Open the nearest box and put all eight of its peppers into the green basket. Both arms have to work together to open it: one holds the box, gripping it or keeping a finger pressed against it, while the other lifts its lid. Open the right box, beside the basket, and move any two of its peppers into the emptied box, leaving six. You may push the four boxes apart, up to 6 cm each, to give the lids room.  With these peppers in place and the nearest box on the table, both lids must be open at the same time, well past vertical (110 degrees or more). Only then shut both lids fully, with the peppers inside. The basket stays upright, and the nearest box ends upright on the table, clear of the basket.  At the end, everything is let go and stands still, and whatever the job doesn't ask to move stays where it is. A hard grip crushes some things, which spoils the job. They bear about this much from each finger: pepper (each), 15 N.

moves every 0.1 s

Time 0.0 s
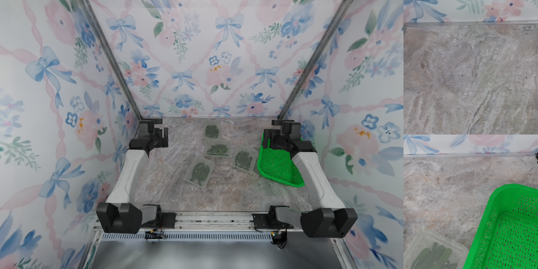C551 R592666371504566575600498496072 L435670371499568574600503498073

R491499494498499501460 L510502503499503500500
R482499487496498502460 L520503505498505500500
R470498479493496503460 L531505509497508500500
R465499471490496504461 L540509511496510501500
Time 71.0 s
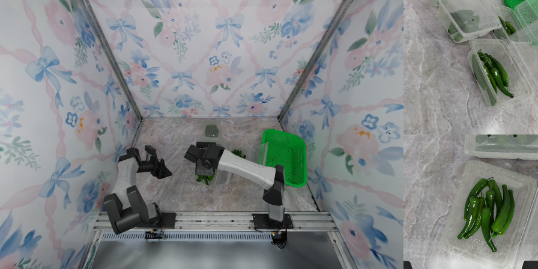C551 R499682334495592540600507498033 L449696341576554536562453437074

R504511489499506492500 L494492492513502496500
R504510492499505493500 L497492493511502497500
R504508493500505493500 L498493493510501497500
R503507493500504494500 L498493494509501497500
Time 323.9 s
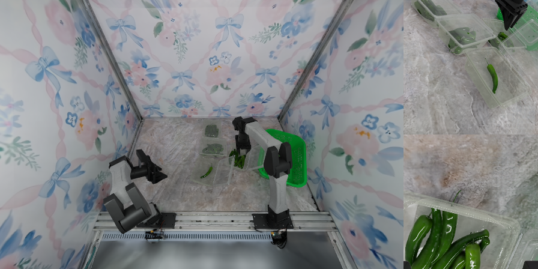C551 R565706376518598507598482492034 L444694340578543545561463429074

R501498501
hold
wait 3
R501509500
R503517501
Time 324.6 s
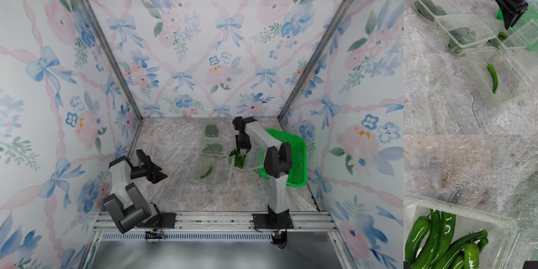C551 R565706376519598507598482492034 L444694340578543545561463429074

R503518501
R503519501
R502518503
R501515503
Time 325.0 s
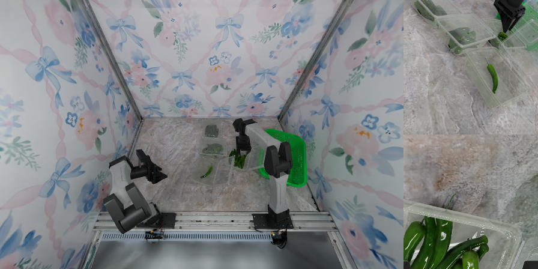C551 R566710376519598507598482491034 L444694340578543545561463429074

R502515502
R502515503
R502516501
R502516501
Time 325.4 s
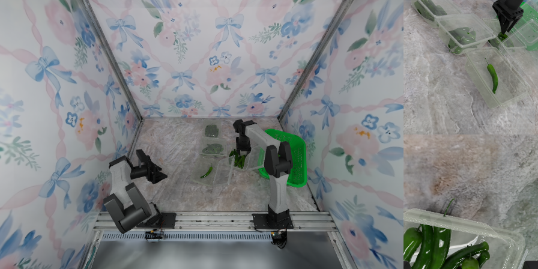C551 R567713377519598507598482490034 L444694340578543545561463429074

R501516501
R502516501
R502514500
R502511499
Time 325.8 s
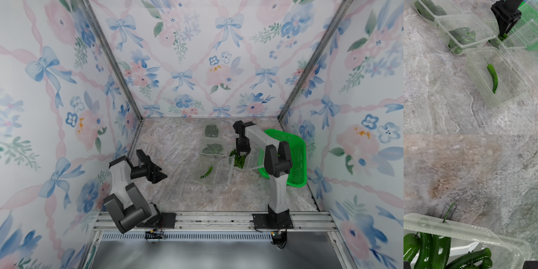C551 R567715377519598508598482490034 L444694340578543545561463429074

R501509499
R501508499
R501508499
R501508498
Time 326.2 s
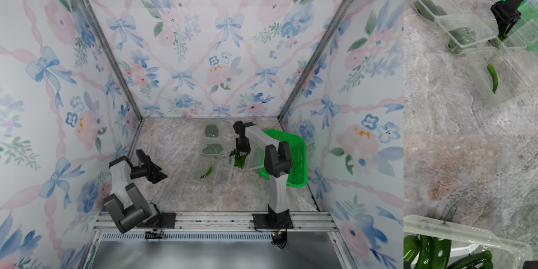C551 R567716377519598508598482490034 L444694340578543545561463429074

R501506498
R501504499
hold
hold
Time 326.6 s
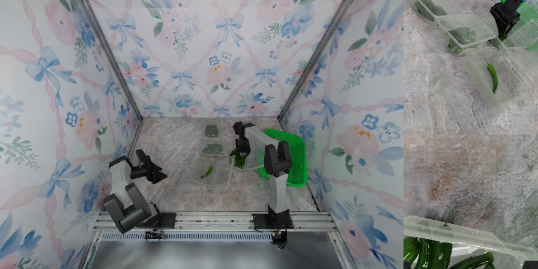C551 R567717377519598508598482492034 L444694340578543545561463429074

hold
hold
R500500499499500500495
R500500499499500500495
R499500499499500500495
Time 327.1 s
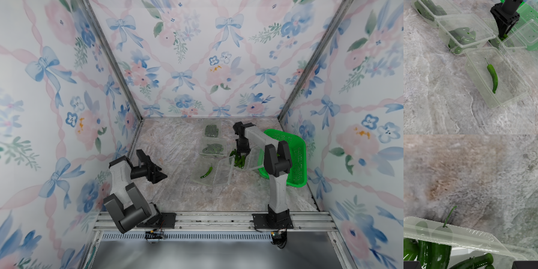C551 R568718377519598507598482492026 L444694340578543545561463429074

R499499499500500500495
R498498500500500500495
R498498500500500500495
R499498500500500500495
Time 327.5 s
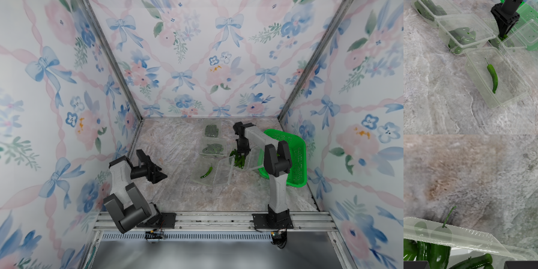C551 R568718377519598507598482492019 L444694340578543545561463429074

R499498500500500500495
R498491500500500500495
R497484501500500500495
R496476501501501500495
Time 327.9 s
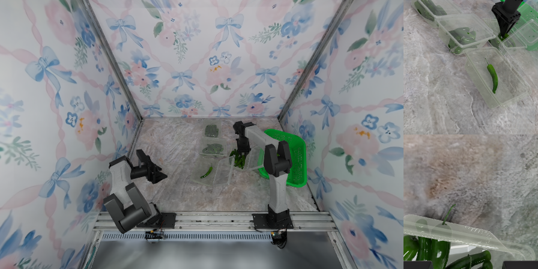C551 R568715377519598507598482492016 L444694340578543545561463429074

R496473501501501500495
R496469499500501500508
R495464497
R495465497
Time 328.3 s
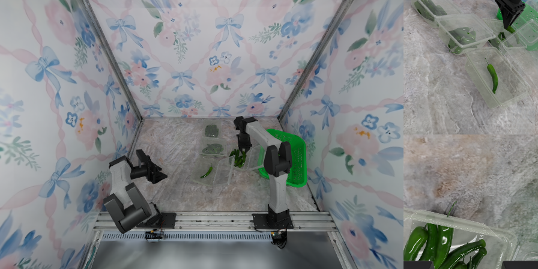C551 R567706379518598509598482491016 L444694340578543545561463429074

R495469495
R496481493
R498491493497500499500
R499499493497500499500
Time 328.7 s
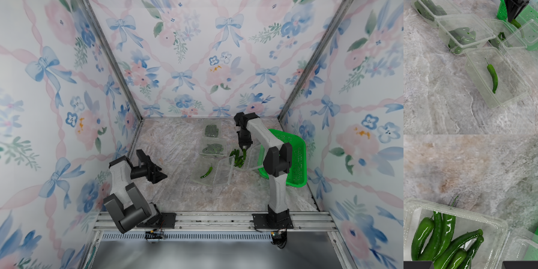C551 R566700378519598508598482491016 L444694340578543545561463429074

R498501495
R498500498
R497500499
R497500499
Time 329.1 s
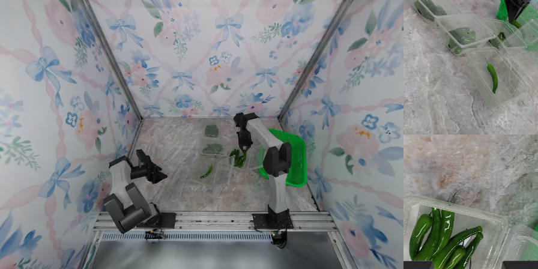C551 R566700377519598507598482492016 L444694340578543545561463429074

R498500500
hold
hold
hold
R495493507505502502500
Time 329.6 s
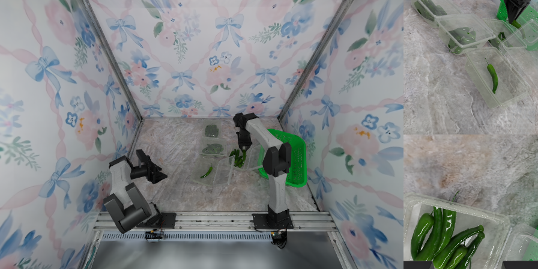C551 R565700377519598507598482491016 L444694340578543545561463429074

R489485513510503505500
R481476521517504508500
R475467527522505511500
R471460530527505513500
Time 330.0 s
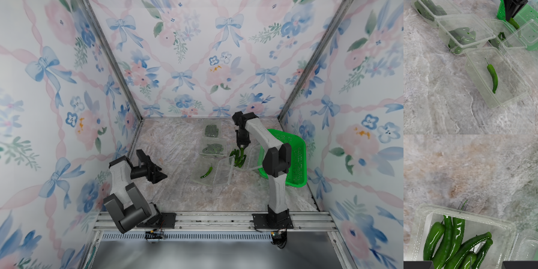C551 R562698382516598515598486486016 L444694340578543545561463429074

R469453532530506514500
R467453529532506515500
R467459524531506515500
R463471515521508513500
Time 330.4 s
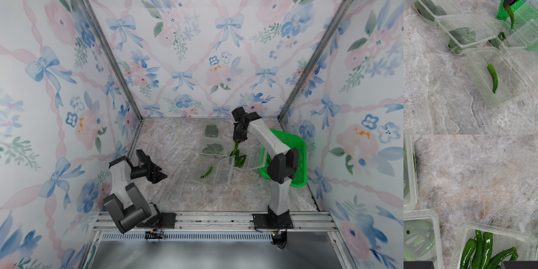C551 R552686388506592539598502480016 L444694340578543545561463429074

R459479511513510512500
R457488505507511510500
R458497497504512509500
R461508489501512507500
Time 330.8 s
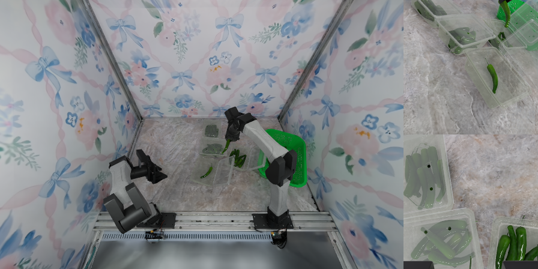C551 R538682387500589546595514473016 L444694340578543545561463429074

R464514485499511506500
R467519482497510502500
R469520481496508499500
R470520481495507496500
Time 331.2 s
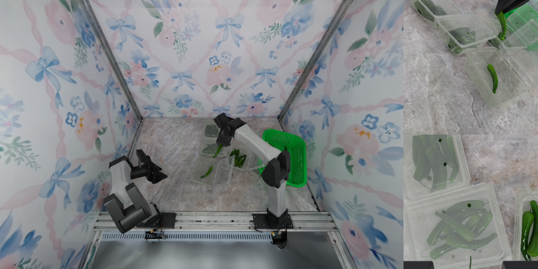C551 R526688381500591542593515467016 L444694340578543545561463429074

R471520478494506495500
R473517478495505494500
R475515476495505494500
R477517476494505494500
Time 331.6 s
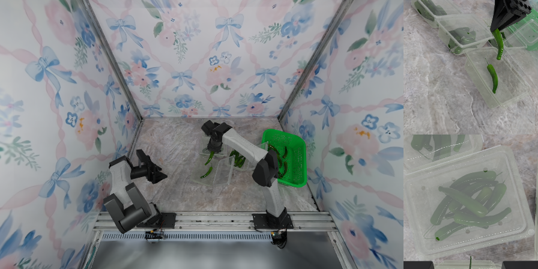C551 R515694373505593536593508464016 L444694340578543545561463429074

R478519476493505493500
R480522477493505493500
R483524479494505493500
R489527483496504494500
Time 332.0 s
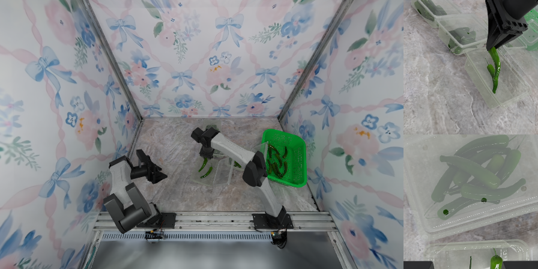C551 R506702365511595529592501462016 L444694340578543545561463429074

R494529488498503495500
R499530496499502496500
R501534501500502497500
R501525505501502498514
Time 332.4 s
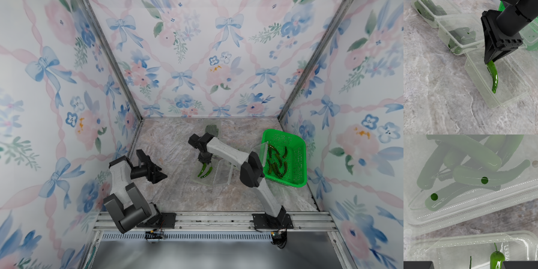C551 R506711362516596525592495460018 L444694340578543545561463429074

R500516506502501499512
R498506507502501501512
R499503506
R500493505
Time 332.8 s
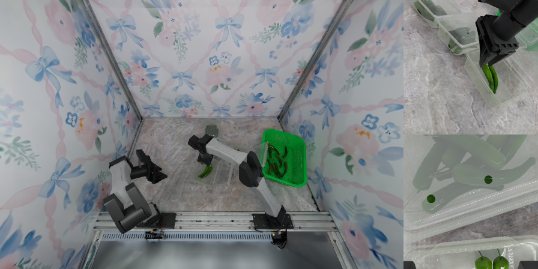C551 R505713362516595525591495460030 L444694340578543545561463429074

R501483504503500501500
R501471501503500502500
R501461498504500502500
R501457488504497502500
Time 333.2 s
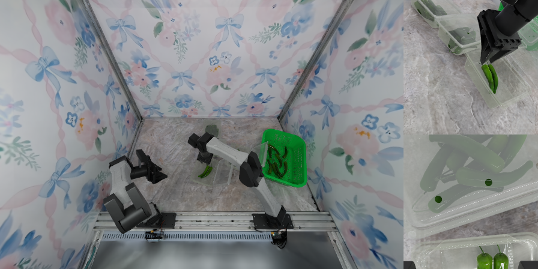C551 R505709363515595526591497460030 L444694340578543545561463429074

R501456478504493501500
R500459467504490500500
R500463461504488500500
R502470459503486499500
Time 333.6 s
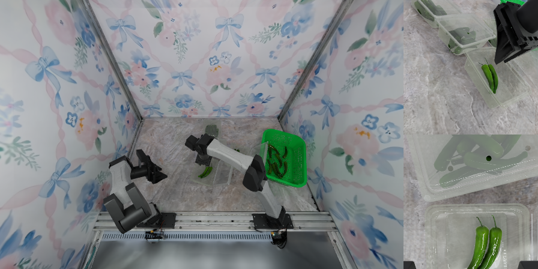C551 R502699353512595530595499468030 L444694340578543545561463429074

R503475461503486498500
R503476464503485497500
R503477466504485497500
R505480476503489498500
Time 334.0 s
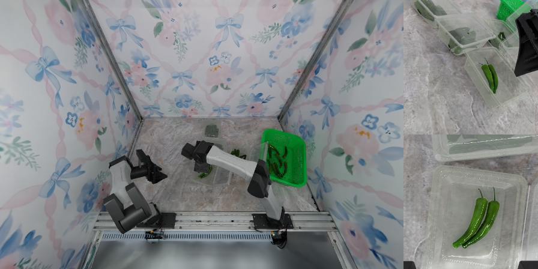C551 R500696341510594533598496482030 L444694340578543545561463429074

R507480478503492499500
R507481482503494500500
R508481482503494499500
R507481484503495500500
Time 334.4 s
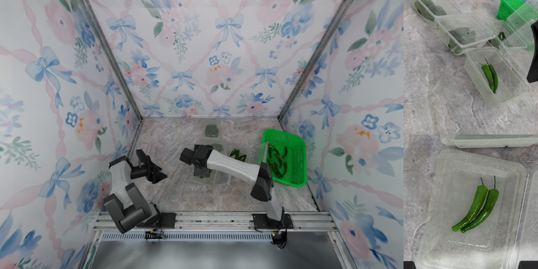C551 R499693336508593535599496488030 L444694340578543545561463429074

R506482485503495500500
R506484488502496500500
R507485490502497500500
R507485491502498500500
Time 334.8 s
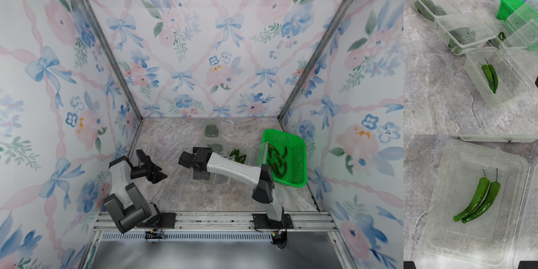C551 R499692332508593535599495491030 L444694340578543545561463429074

R507484490503498501500
R507484490503497501500
R507484492502498501500
R506485496
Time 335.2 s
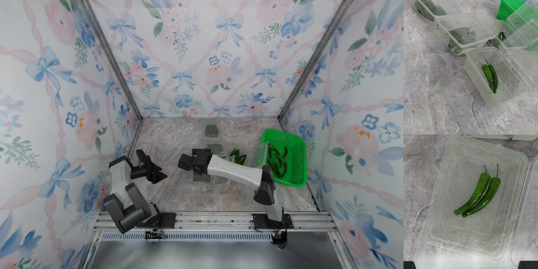C551 R499691329507593536600494494030 L444694340578543545561463429074

R507487499
R506488499
R505488500
R505488500
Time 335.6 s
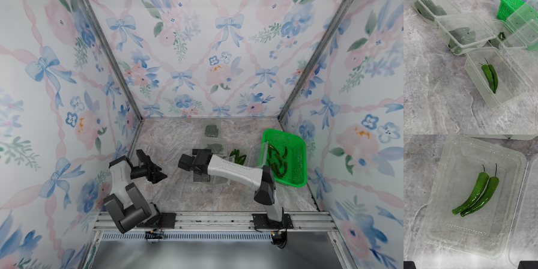C551 R499690329508593536600494494030 L444694340578543545561463429074

R504488500
R504491500
R502496500
hold
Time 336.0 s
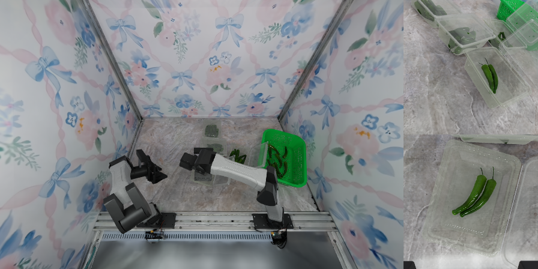C551 R500687329506592538600496494030 L444694340578543545561463429074

R500503500
R499502500
R499503500
R499503500
R499502500
R499502500
R499502500
R499502500
R499502500
R508499494500501501495
R516495488500502503495
R526490481499504505495
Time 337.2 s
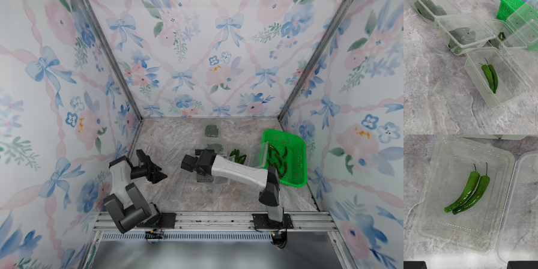C551 R503689328509593537600493494022 L444694340578543545561463429074

R528479478500506509495
R527474478500507513495
R527477477500508513495
R529484477499508512495 L509501506496501498460
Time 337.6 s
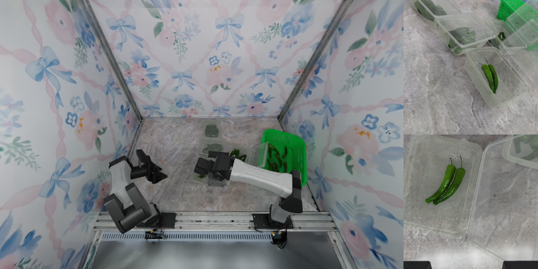C551 R516682320505593537599500487015 L444694339578543544561463430067

R530489478498507511495 L518502513492503496460
R531494481499504513495 L528504521486506494460
R532496485501501514496 L531505527483506492462
R533500489503499516495 L531506531480505493483
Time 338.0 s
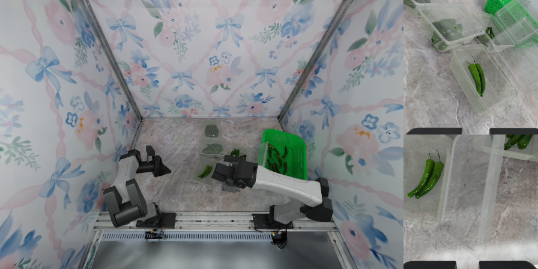C551 R530681314498592538598509484000 L454697343585544529551448431001

R532501493504498516500 L532505532480505494500
R529506501505497517500 L532510530481505495500
R528510507505496516496 L531516527481505496500
R522515516504495514495 L529523524482504497500
